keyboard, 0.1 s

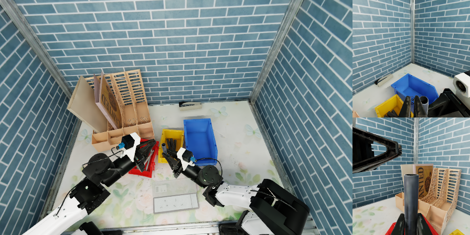R -51 633 318, -82 -24 52, 54 0 84, 13. L -96 545 314, 74 -1 67, 67 0 -74, 3. Camera 888, -2 79 62, 100 2 0

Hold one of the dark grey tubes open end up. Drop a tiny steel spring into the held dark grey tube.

R> x13 L> x3
